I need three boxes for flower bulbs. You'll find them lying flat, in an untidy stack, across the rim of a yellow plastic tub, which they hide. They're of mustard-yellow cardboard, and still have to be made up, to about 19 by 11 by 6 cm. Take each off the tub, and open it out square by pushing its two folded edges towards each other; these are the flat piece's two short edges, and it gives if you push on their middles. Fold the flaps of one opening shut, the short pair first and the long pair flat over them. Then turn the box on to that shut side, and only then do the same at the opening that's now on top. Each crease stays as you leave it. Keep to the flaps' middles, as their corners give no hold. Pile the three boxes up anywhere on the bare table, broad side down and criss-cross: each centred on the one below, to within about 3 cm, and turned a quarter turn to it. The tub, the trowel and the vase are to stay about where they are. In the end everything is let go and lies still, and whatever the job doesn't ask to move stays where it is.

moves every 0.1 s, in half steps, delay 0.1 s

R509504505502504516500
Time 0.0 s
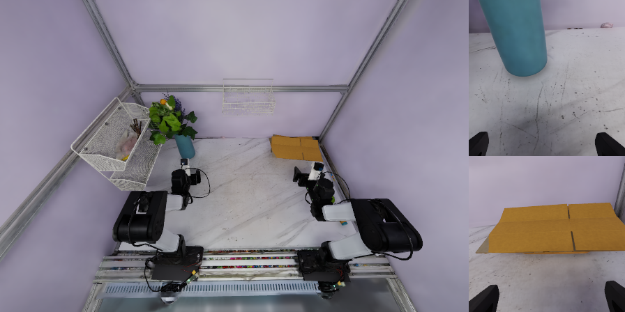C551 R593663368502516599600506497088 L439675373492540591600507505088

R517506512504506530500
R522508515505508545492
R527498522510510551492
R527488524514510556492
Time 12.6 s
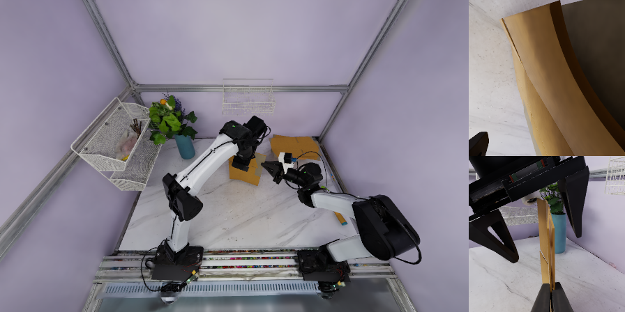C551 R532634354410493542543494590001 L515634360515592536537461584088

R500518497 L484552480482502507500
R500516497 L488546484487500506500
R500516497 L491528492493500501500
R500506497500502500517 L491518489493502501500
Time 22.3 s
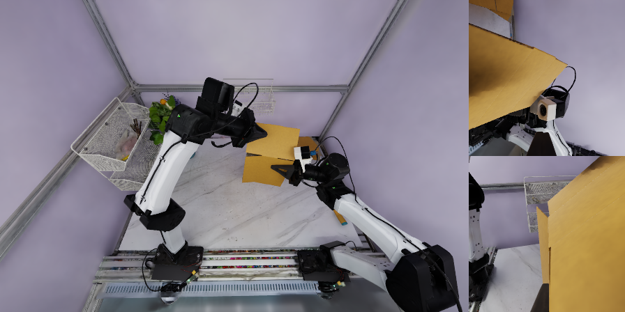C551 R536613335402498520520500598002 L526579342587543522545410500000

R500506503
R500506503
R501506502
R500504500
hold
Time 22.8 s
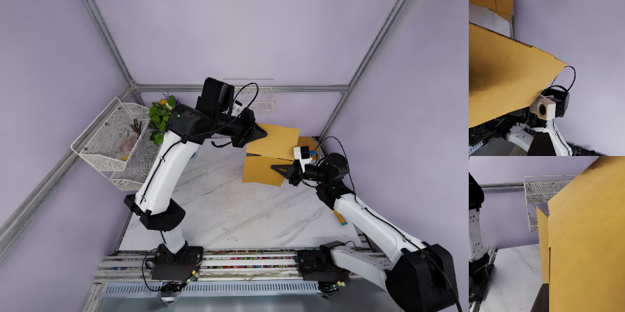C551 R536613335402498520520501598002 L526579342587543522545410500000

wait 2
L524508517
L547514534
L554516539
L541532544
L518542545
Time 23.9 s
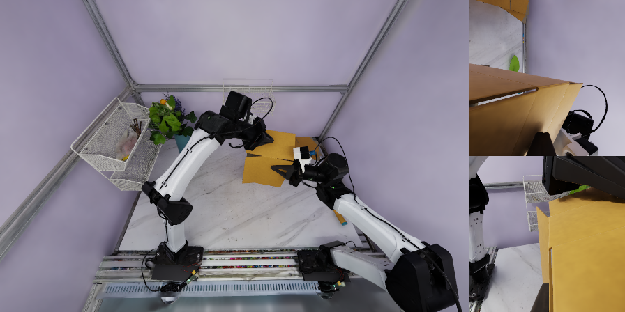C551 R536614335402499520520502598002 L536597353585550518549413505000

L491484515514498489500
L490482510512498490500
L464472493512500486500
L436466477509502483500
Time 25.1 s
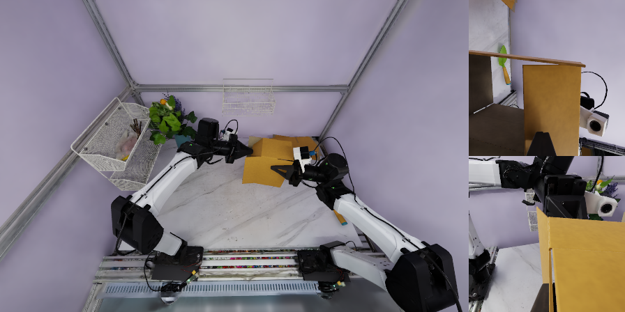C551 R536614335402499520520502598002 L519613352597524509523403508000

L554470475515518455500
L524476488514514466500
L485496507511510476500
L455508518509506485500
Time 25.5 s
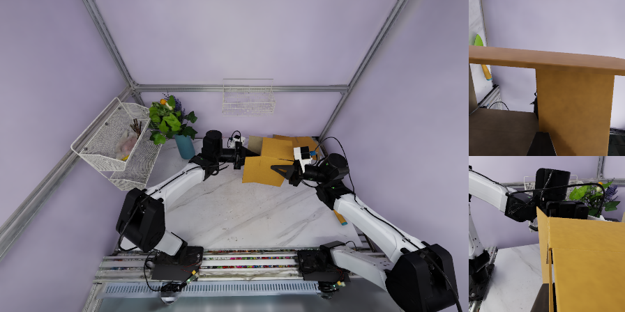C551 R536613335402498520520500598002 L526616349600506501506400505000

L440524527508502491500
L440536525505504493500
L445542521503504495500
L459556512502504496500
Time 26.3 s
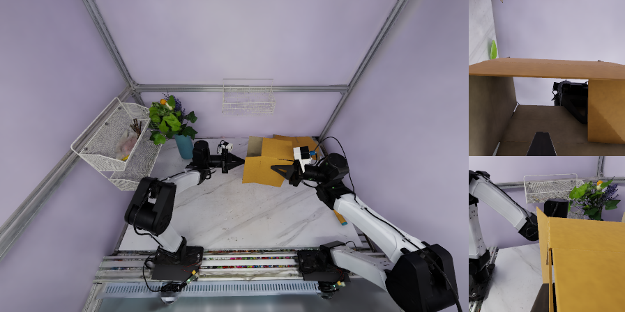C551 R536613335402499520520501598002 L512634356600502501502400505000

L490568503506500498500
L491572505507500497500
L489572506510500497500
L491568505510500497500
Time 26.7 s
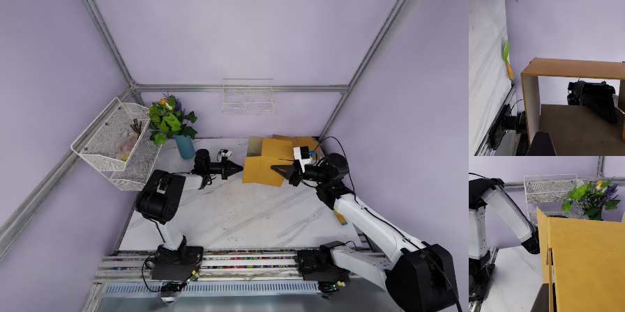C551 R536613335402499520520501598002 L511648356600502500502400506000

L522536498509500498500
L554504490510500497500
L559486491510498497500
L547456495507498497500
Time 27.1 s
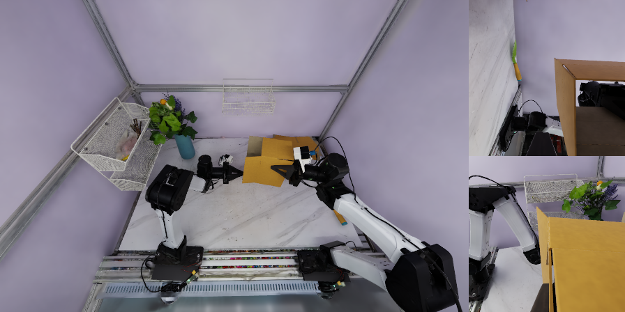C551 R536613335402499520520501598002 L516656353600501498502400503000

L524430511503494498500
L521408517502492499500
L527390512503492498500
L537404504502494499500
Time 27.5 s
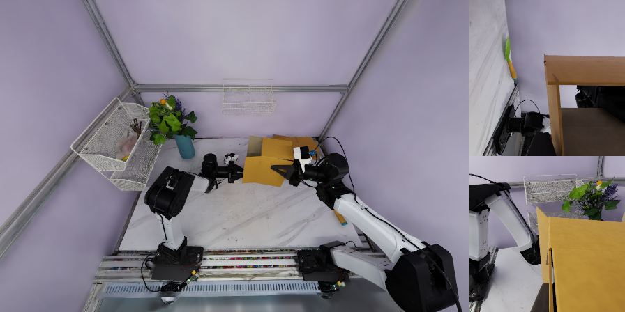C551 R536613335402499520520501598002 L520646353600501499501400500000

L543430499496496501500
L540458502493494501500
L532470505493494501500
L491464515496492501500
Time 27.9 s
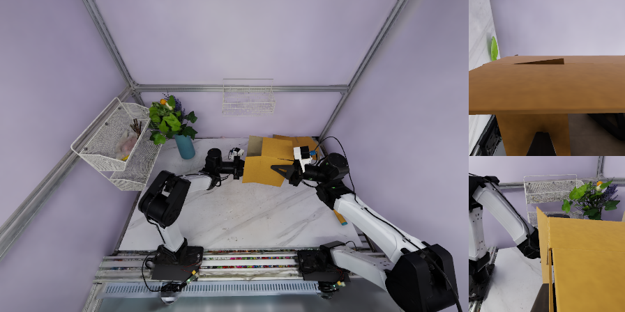C551 R536613335402498520520501598002 L526641351600501498501400501000

L456454522497494500500
L429444523
L439448520
L442450501
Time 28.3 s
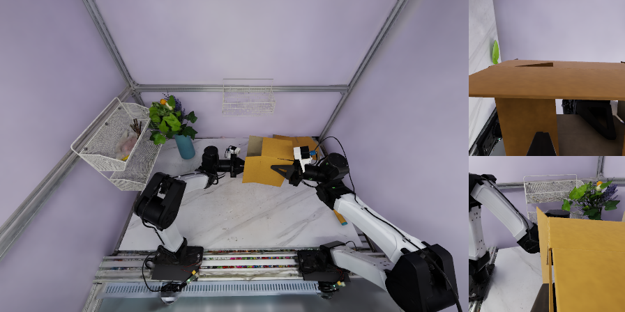C551 R536613335402498520520501598002 L520638354600502501502400503000

L439450485
L443450479
L449454456
L468468428
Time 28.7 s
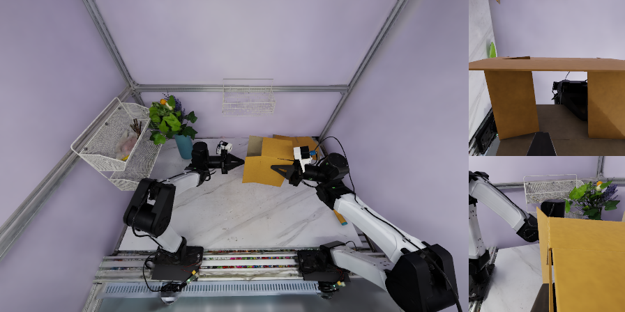C551 R536613335402498520520501598002 L510630354600500502500400501000

L478474408
L486476434
L487474439
L486480434
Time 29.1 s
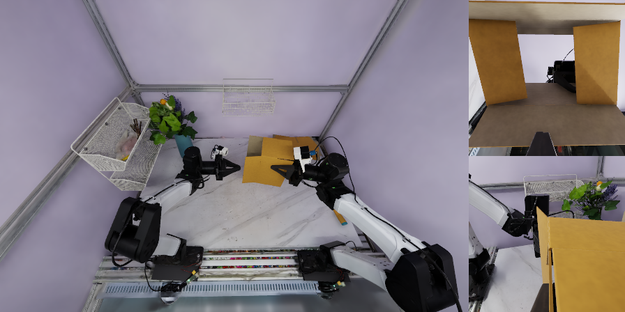C551 R536613335402498520520501598002 L507627343600500501500400500000

L484480416
L488480438
L525486464
L558502487494498502500
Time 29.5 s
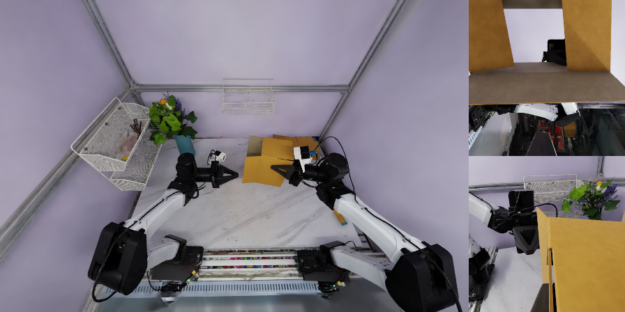C551 R536613335402498520520501598002 L505623331600499499499400499000

L566508493493496503500
L549502535496492501500
L533492573498488501500
L526482590502488499500
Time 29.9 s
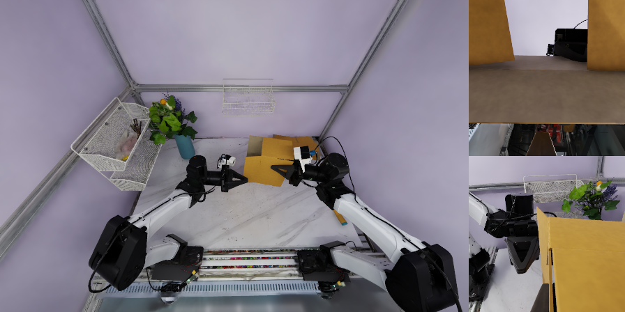C551 R536613335402498520520501598002 L515627331600502496502400504000

L530472586505492496500
R498502497 L535468579506492495500
R498502497 L544470567506494495500
R498502497 L551470554506494495500
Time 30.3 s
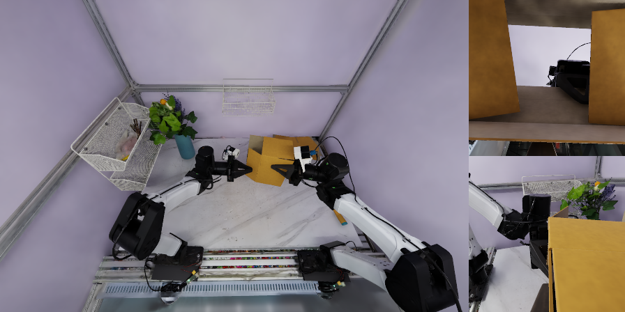C551 R536613336402498521521501598002 L520627344600502498502400504000

R496502495 L550472537505494496500
R496502495 L551472526505494496500
R499502496 L505474532503494498500
R499502496 L466476540503494498500
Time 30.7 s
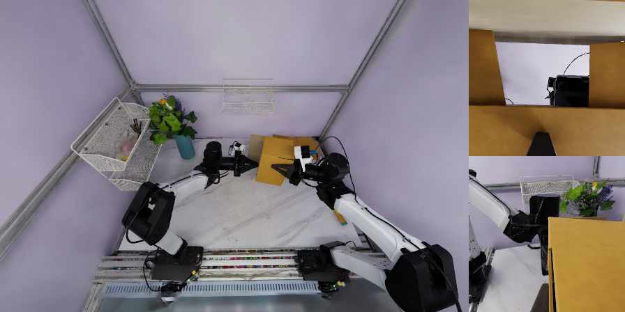C551 R537613337403498523523501597002 L526627347600502498502400503000

R497502493 L446476541503496498500
R496502495 L431478548
L427480543
L438482534
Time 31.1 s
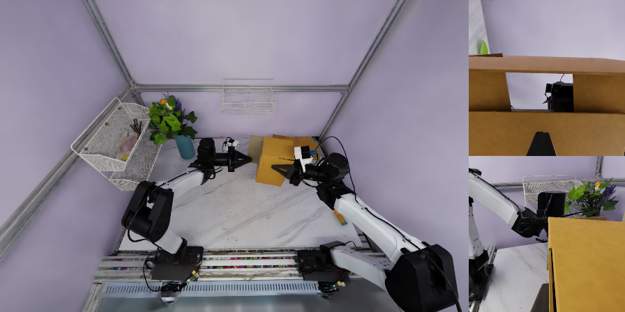C551 R536613336402498520520501598002 L516625355600501502501400502000

L466486547
L494488563500506500500
L511488571
L511490578
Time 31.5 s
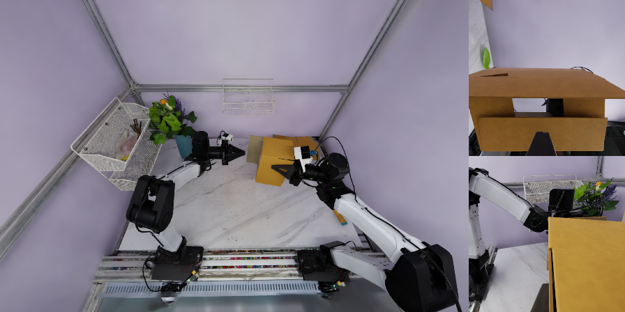C551 R536613336402498520520501598002 L513625363600501501501400502000

L509488582
L507486579
L531490545
L555492508
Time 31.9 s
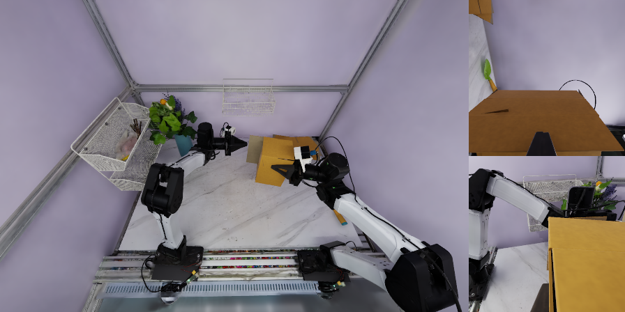C551 R536613336402498520520501598002 L516624375600501500501400501000

L558492492
L545490467
L517490451
L504492435499494498500
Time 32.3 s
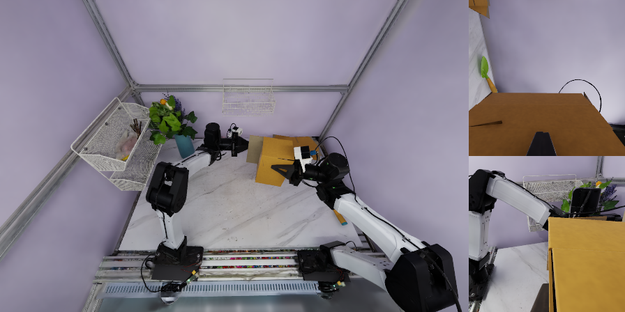C551 R536613336402499520520501598002 L523626372600502497502400502000

L506476424503494498500
L511462424509496495500
L508462430509496495500
L513466443506496495500
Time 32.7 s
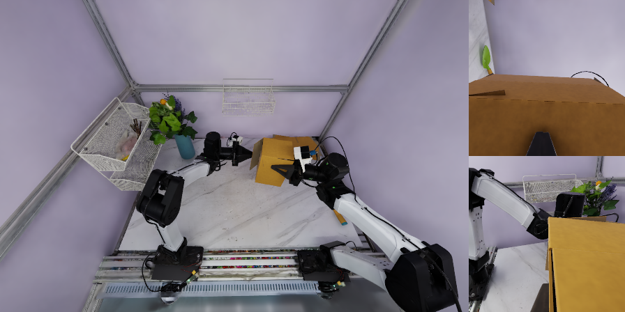C551 R536613336402499520520501598002 L524627359600502498503400504000

L522472454505494496500
L526474472503496498500
L522476483503496498500
L493476498502496496500
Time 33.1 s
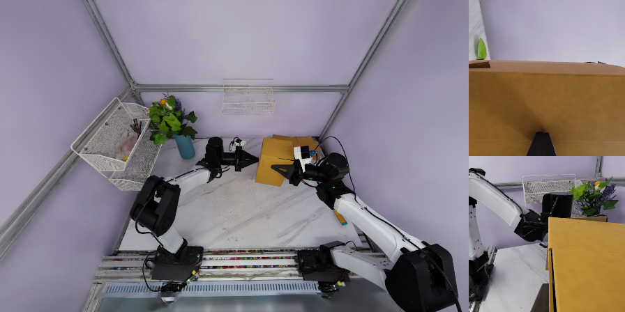C551 R536613336402499521521501598002 L527627354600502500502400503000

L477476500
L466476502
L462476500
L461474503
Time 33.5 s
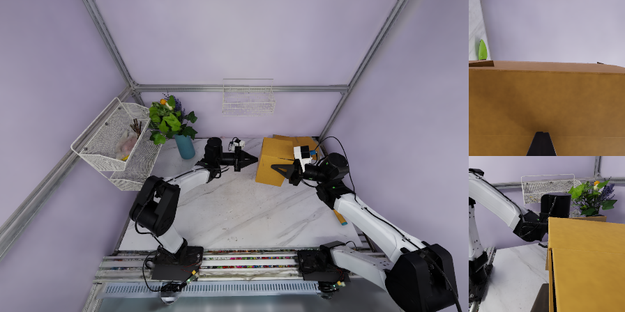C551 R536613336402499521521502598002 L525627354600502500502400504000

L469474499
L473474496
L475476494
L475476494
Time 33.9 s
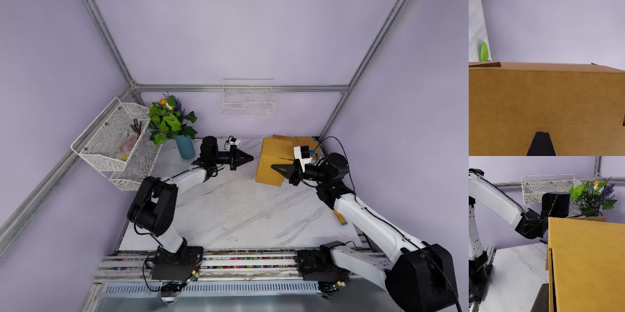C551 R536613336402499521521502598002 L521627356600502500502400503000

L475476497
L481478495
L485478494
L491478492
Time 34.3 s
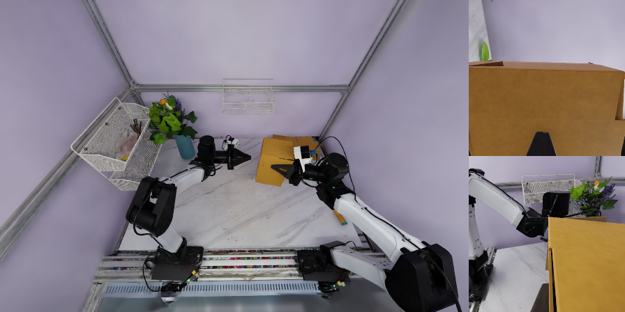C551 R536613336402499521521502598002 L519627356600501500501400503000

L491478492
L492478493
L492478493
L493480495
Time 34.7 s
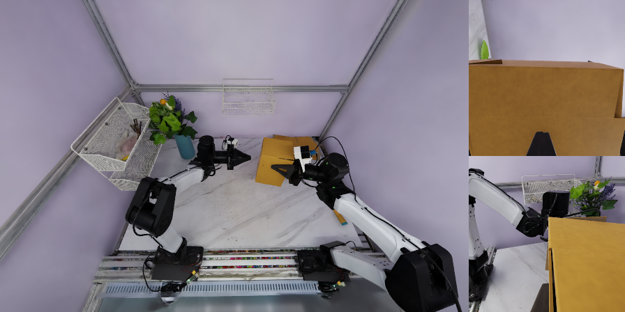C551 R536613336402499521521501598002 L518625355600501500501400502000

L496488498
hold
hold
hold
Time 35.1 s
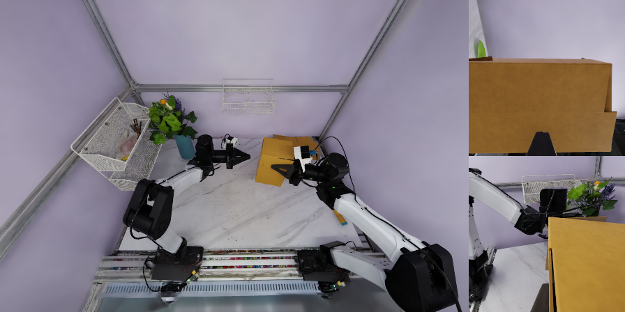C551 R536613336402499521521501598002 L518623355600500500500400502000

L508530507
L516558513
L524584517
L530604522
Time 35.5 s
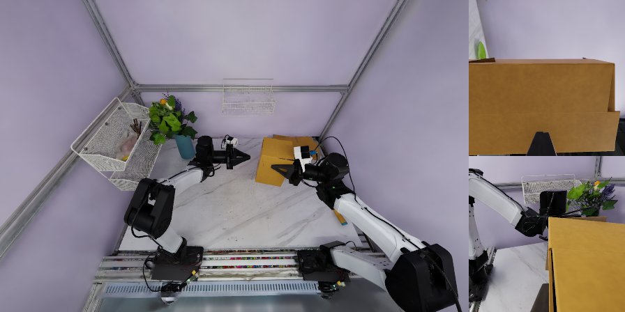C551 R536613336402499521521501598002 L518626356600500500500400501000

L530604522
L535592518
L534588517504498499500
L534588517506496498500
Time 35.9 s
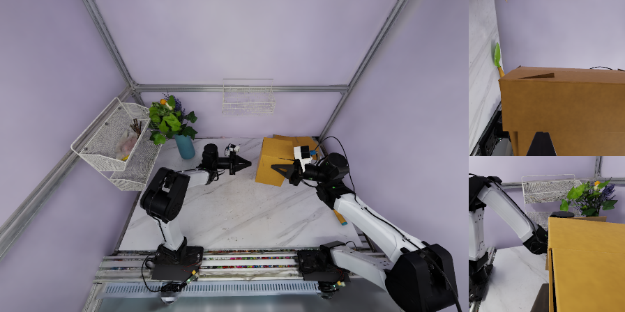C551 R536613336402499521521501598002 L522644359600501499501400504000

L532590518504496499500
L553562506
L575532494
L569504491506498498500
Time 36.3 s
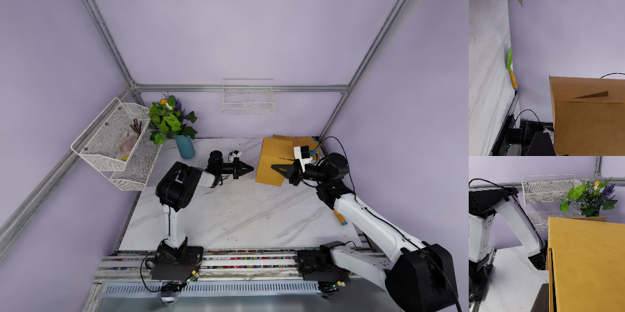C551 R536613336402499521521501598002 L526655360600502499502400505000

L545482502507496497500
L521474517504494499500
L509470521503492500500
L508462517503494500500
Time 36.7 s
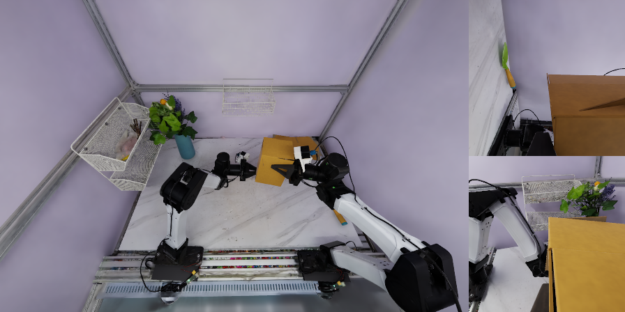C551 R536613336402498521521501598002 L534653357600501497501400504000

L506460513504494499500
L507462512506494498500
L502490512506496498500
R500504500 L497516512506496498500
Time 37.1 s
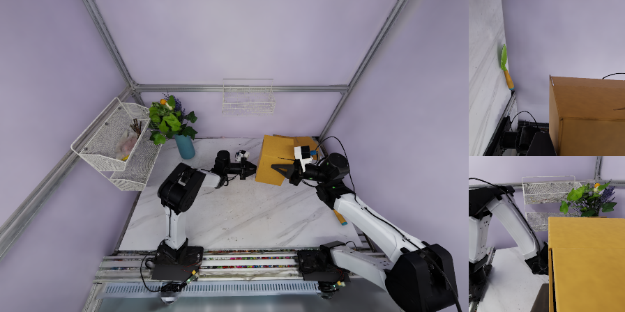C551 R536613336402498521521500598002 L533651358600502498502400505000

R500504500 L475520517506496498500
R500504500 L458522521506496498500
L448526521
L468526511
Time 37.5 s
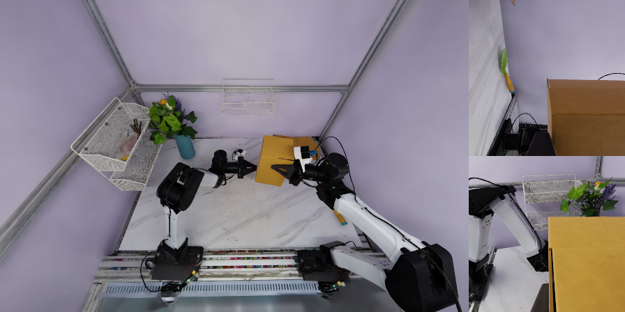C551 R536613336402499521521501598002 L529651360600501501501400502000

L478526502
L482526497
L479528499
L478528502
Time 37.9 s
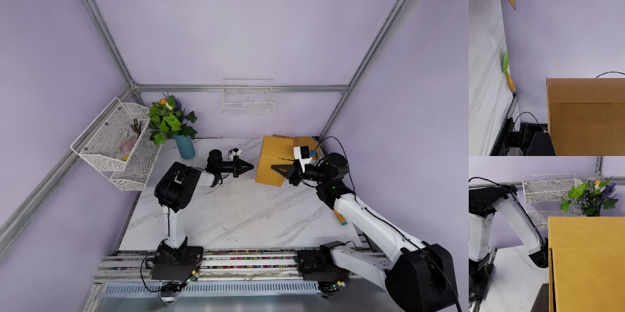C551 R536614336402499521521502598002 L524651362600500501500400501000

L483526504
L486526501
L486526501
L484528502
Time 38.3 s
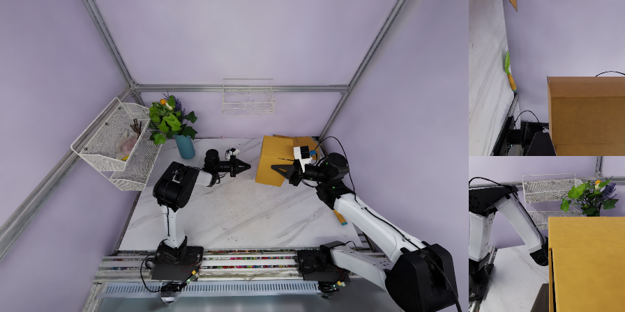C551 R536614336402499521521502598002 L520652362600500501500400501000

L490526500
L494526499
L500526497
L502526499
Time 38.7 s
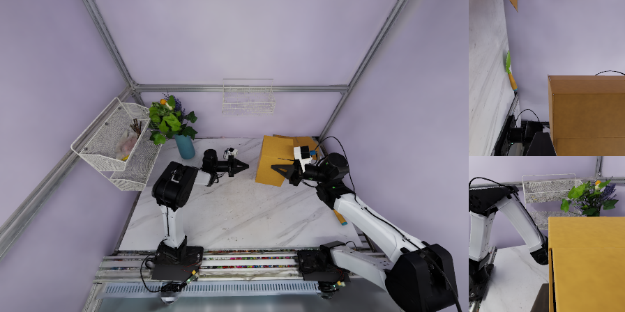C551 R536613336402499521521501598002 L519652363600500501500400501000

L502524499
L502524499
L502522499
L502514499
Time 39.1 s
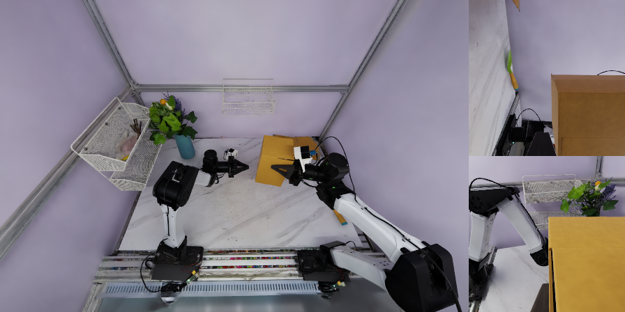C551 R536613336402499521521501598002 L519654362600500500500400502000

L502506499
hold
hold
hold
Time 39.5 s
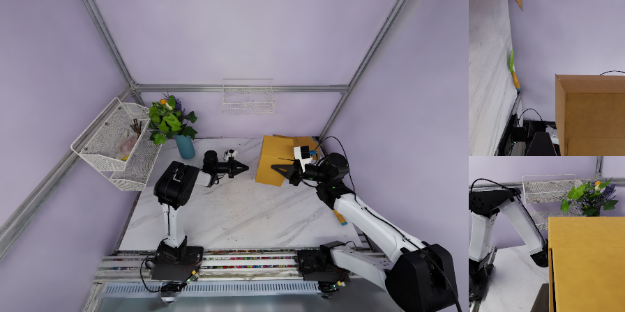C551 R536613336402499521521501598002 L519655362600501500501400502000

hold
L471500502
L441500503
L414500505
L436492503
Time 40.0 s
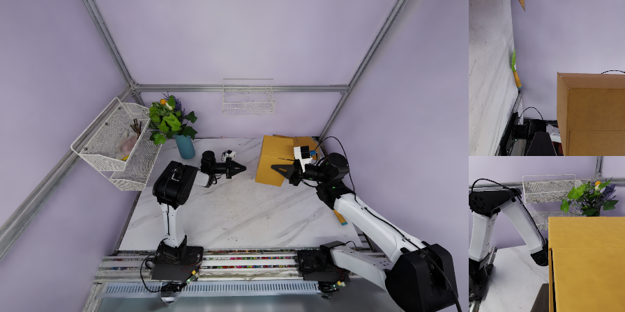C551 R536613336402499521521501598002 L514657363600501501501400504000

R493524482498500484499 L460486478506502508500
R487548464495498468499 L478484459509502518500
R481566451494496454499 L478486443510500528500
R480578449493496444499 L474496442506498533500
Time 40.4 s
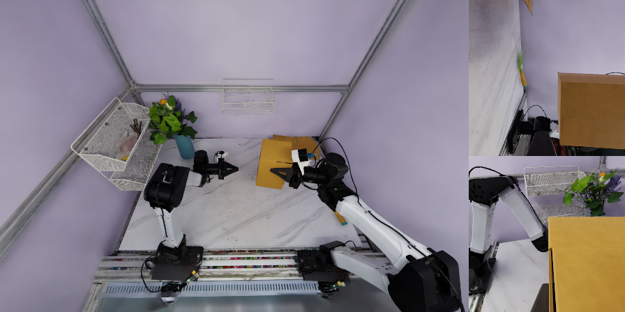C551 R535616332402506519519501598002 L506656361600506503506400501000

R483594450490498439499 L471520441500496538500
R486608447487498436499 L467534442494492541500
R489608445489498435499 L463530445497492541500
R492600445492498435499 L462520446500490541500
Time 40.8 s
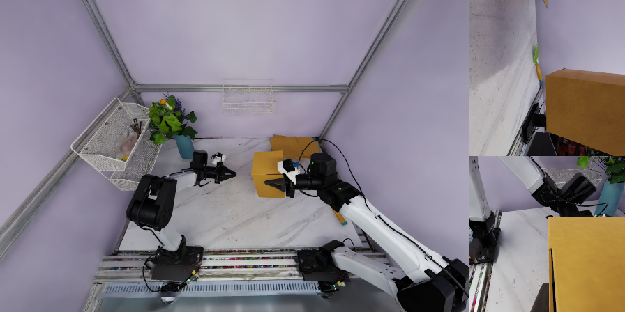C551 R530626324406531516516499599002 L503657353598521504521402497000

R494592448493498437499 L462518443502492542500
R497590451493498437499 L461520442500492541500
R498590456493500437499 L460524440498492542500
R498588456493500437499 L460524437498490542500
